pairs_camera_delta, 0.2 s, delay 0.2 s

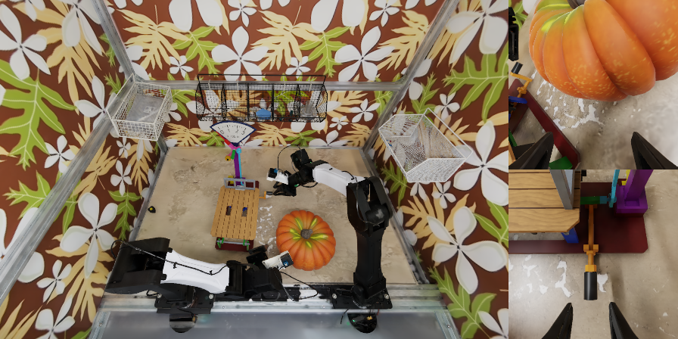R 99 94 950, -65 43 63, 10 -77 63, 34. L 57 315 769, 44 -11 89, 44 89 -10, 74. Camera 881, 0 -63 -78

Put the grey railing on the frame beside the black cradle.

R: position x=+0 y=+0 z=+0 grip=+1 | L: position x=+7 y=+2 z=+14 rotation rx=+1.2 ry=+2.3 rz=+2.2 grip=+1
